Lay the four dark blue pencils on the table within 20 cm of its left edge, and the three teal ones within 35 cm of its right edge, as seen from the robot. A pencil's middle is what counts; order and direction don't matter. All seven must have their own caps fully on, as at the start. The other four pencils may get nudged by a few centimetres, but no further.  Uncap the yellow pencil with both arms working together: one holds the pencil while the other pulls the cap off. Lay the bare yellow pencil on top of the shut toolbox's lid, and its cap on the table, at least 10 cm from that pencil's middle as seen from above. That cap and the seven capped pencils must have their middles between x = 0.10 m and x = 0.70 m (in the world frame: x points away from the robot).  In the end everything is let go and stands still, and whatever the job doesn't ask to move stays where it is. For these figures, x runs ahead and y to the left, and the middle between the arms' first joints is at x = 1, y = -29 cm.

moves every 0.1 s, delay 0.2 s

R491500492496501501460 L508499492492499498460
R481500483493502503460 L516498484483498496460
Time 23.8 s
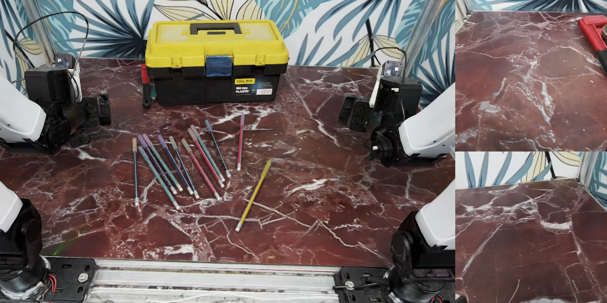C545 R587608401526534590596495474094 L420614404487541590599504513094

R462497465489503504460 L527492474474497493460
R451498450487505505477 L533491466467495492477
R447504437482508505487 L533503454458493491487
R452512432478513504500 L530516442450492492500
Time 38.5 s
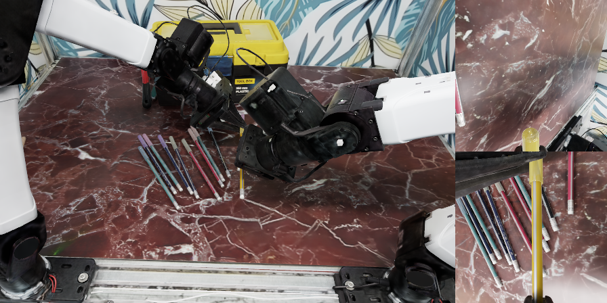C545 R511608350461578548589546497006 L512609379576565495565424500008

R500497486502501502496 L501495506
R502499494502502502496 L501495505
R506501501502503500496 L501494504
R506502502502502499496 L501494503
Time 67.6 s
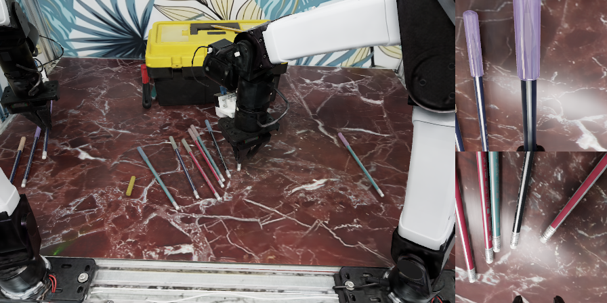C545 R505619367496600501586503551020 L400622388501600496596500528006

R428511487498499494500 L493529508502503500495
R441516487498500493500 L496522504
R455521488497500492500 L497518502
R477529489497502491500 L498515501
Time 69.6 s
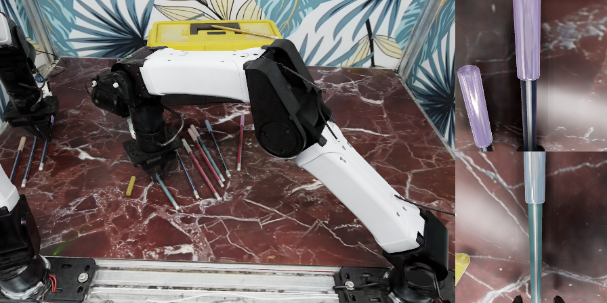C545 R468631363502600499583499555020 L397632391501600498597500523006

R501498500
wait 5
R500498500
R500497500
R500497501
R499499500 L500488500500500500521
R498501500 L500476500500500500521
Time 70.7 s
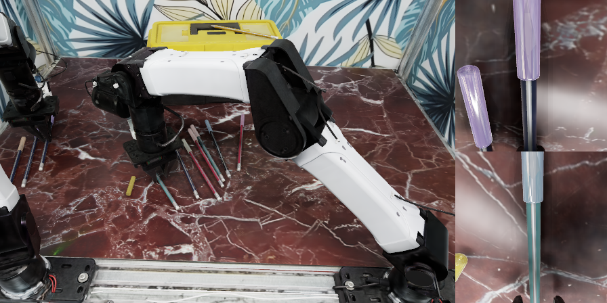C545 R469631363502600498583499555020 L397632391501600498597500523006

R498504500 L500465500500500500516
R498508500 L500459499
R498511500 L501466497
R498512500 L502475496
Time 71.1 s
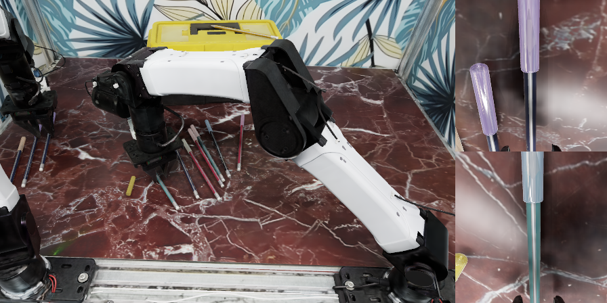C545 R469631363502600498583499555020 L396628392501600497597500523025

R496508501 L502484495
R495505501 L502488496
R496505501 L501489498
R497505501 L500489499
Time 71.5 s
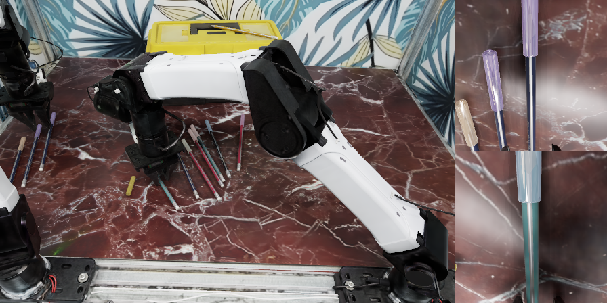C545 R469633363503600498583498555020 L396623392501600496597500523025

R497492501500500501481 L500489500
R497479501500500501481 L500492500
R497466501500500501494 L500496500
R498458500
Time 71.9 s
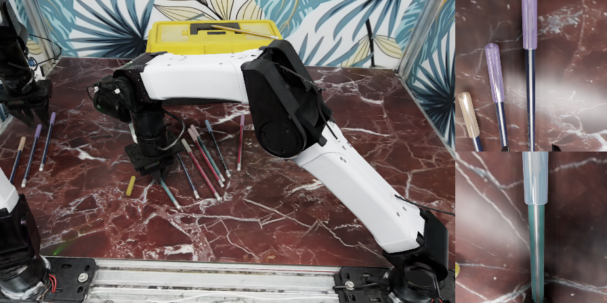C545 R469633363503600498583499555006 L396621391501600497597500523025

R503472498
R507490495498500496500
R510505493497500494496
R507507495498500496496
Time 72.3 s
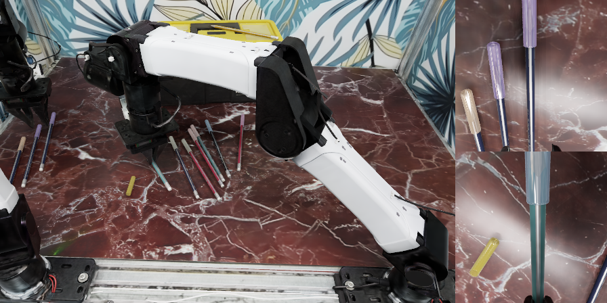C545 R466620365497600501584502555006 L397620391501600498597500523025

R504506497498500497496
R503506497
R500503498
hold
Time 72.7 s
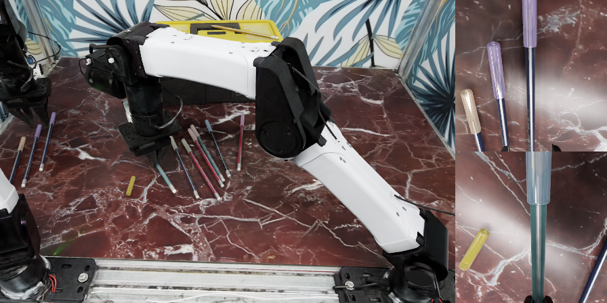C545 R468621363501600499584500555006 L397620391501600498597500523025

hold
R499498500
R499498499
hold
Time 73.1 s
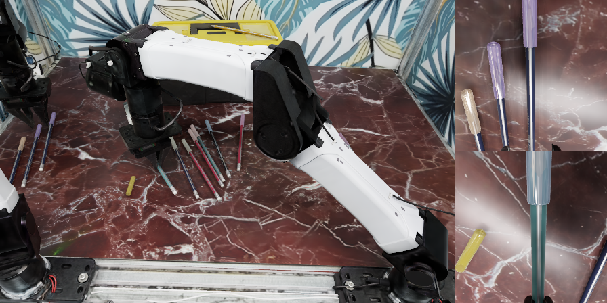C545 R468622363502600498584499555006 L397620391501600498597500523025

hold
R512499501500501500496 L511501498
R524499503500503500496 L522501496500498500500
R551496508501506501496 L548501490500496500500
R564483518503508506496 L569500486501494500500
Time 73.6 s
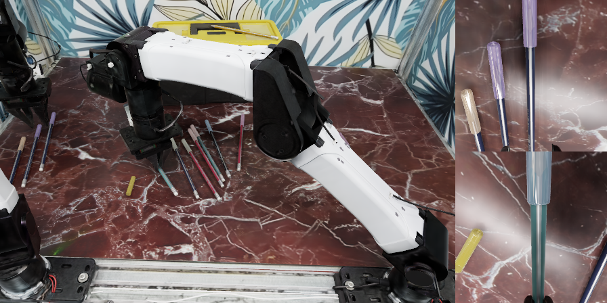C545 R471624362505600497584498555006 L397620391501600497597500523025

R574476527506510510496 L582499485501492500500
R572477531507509512496 L582499485502489501500
R572486527507507510496 L580501485501487501493
R574492523506506507496 L579502483501485501493
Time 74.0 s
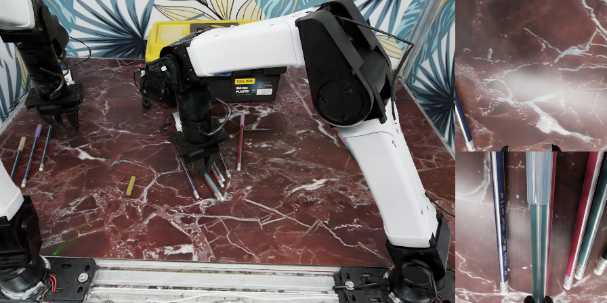C545 R496624363509599493589495545006 L419620385501600497598499521025

R576494521505505506496 L578502483501484501495
R579493520505505505496 L578502482501484501500
R581493520505504505496 L577504482501484501500
R582494518505503504496 L577505483500484501500
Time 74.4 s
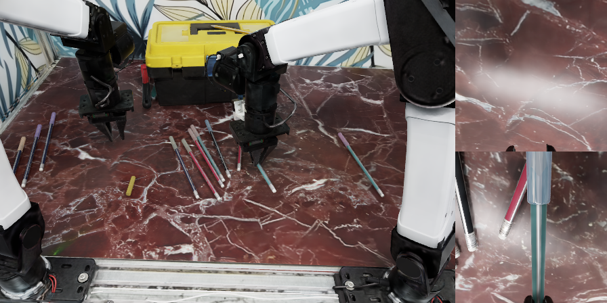C545 R524622368505600494594497533006 L446620380501600497597499526019

R583496516504501503496 L567510488500485501500
R583498515504500503496 L555516491499486502500
R573505512503498502496 L535524493499488502500
R563512510503496502496 L523528496499491502500
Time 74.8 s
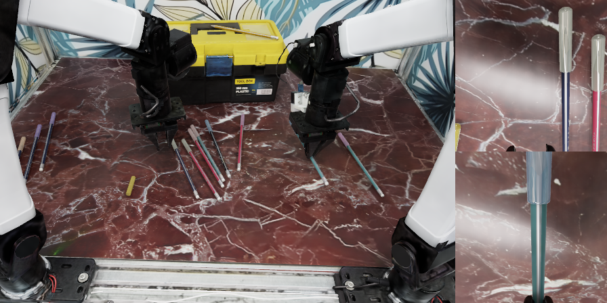C545 R553621373503600496598498521006 L472620374503600499595498531018

R542522506503493502496 L512526499500493502500
R528530505503492502496 L506523499500495502500
R513530503503492502496 L502517497500497502500
R504525503502494502496 L499514495499498503500
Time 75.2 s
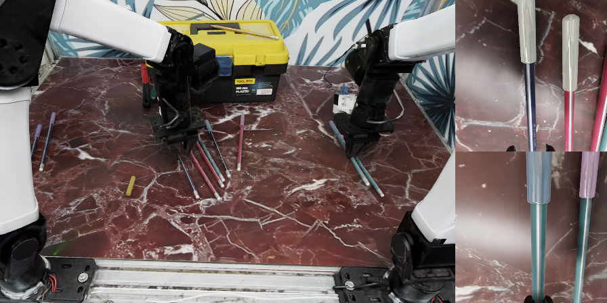C545 R575626375502600496598499517006 L480626373503600499592497539018

R500514504503495502496 L498512495499498503500
R500507504503497501496 L498511494498499503500
R500504501502497501496 L497512494498499504500
R500504498 L497511493498499504500
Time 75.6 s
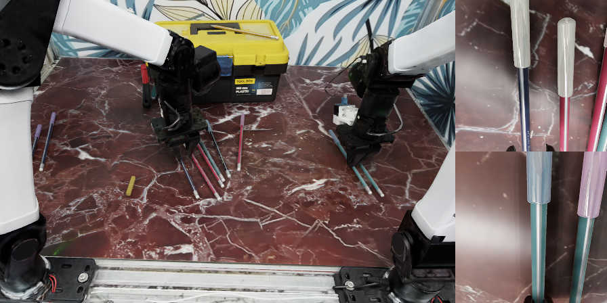C545 R576631376502600497598499521006 L480626373504600500592497539018

R500504496 L497510494498499504500
R500504496 L497507496
R500503496 L498503500
R500500499 L498501501
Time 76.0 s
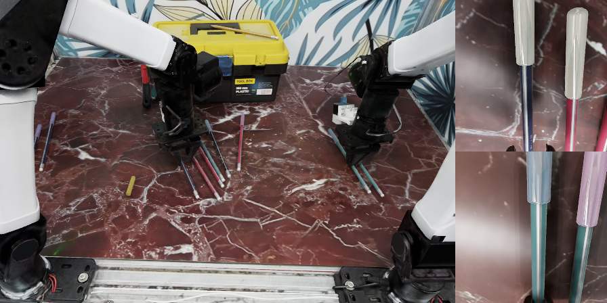C545 R576632376502600498598499522006 L480629372502600498592499540018

hold
hold
hold
hold
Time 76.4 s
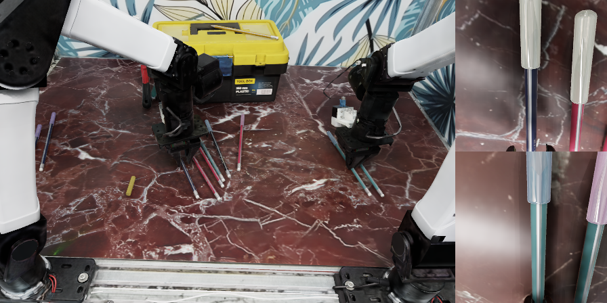C545 R576633375501600498597499524006 L479629372500600498591500540018

hold
R500487500501501500522 L501501500
R500476500501501500522 L501503500
R500465500501501500516 L501506500
R500459502 L501508500
R500469502 L500510499
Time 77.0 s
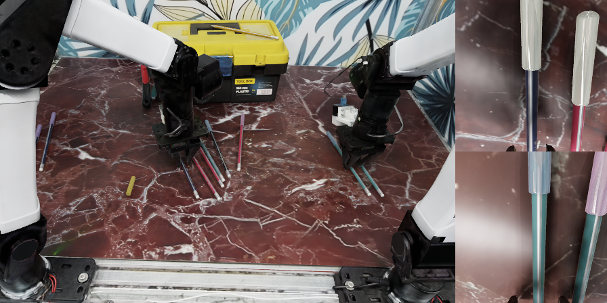C545 R575629375501600498597500524026 L479630372500600498591501540018

R501482498 L500511499
R501493496 L501508500
R500495497 L501504501
R500495500 L501502500
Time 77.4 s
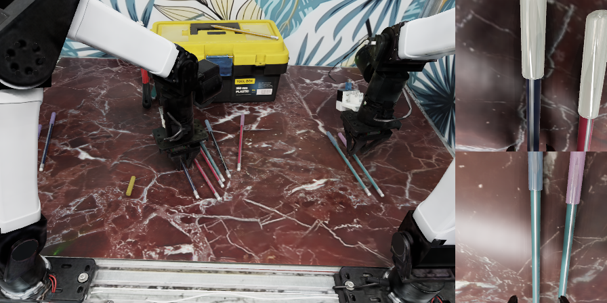C545 R575622376501600500597499524026 L479633372500600498591501540018

R500495501 L500502500
R500495503 L500490500500500499482
R500496503 L500477500500500499482
R500498502 L500464500500500499494
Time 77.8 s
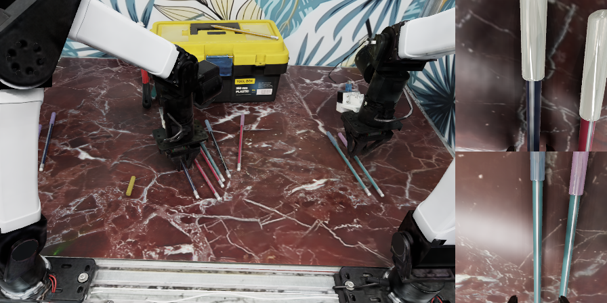C545 R575622375501600498597500524026 L479633372500600498591500540006

L501453501501500499495
L502459501502500498495
L500470499
L498483496
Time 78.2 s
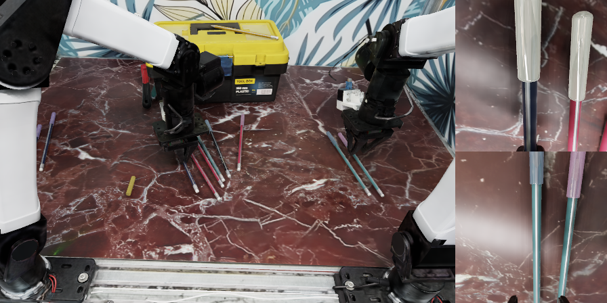C545 R575621375501600499597500524026 L480627372500600498591501540006

L499488497
L500488499
L501488500
L501488501
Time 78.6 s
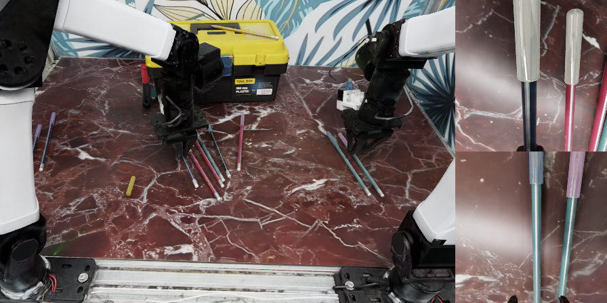C545 R575621375501600499597500523026 L479624372499600497591502540006

L502490502
L502494502
L502498501
L501501500
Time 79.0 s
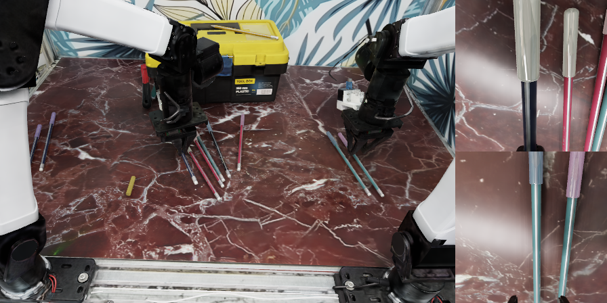C545 R575621375501600499597500523026 L479621372501600499591500540006

hold
R490500502500498500500 L490501503499502500495
R478500503500497500500 L480501507
R454499506500495500500 L456500515499504500495
R434500508499494500500 L434500520499506500495
